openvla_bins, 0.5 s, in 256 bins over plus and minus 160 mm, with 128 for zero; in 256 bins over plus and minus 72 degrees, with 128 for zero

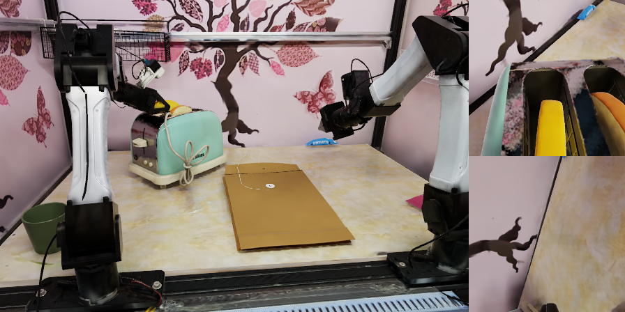R 272 -89 987, -29 15 95, 31 95 -6, 0. L -214 -151 972, 69 19 70, 66 24 -71, 12. Camera 399, 0 -94 -34

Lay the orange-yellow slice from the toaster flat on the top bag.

128 128 128 128 128 128 0 126 77 105 135 132 120 32
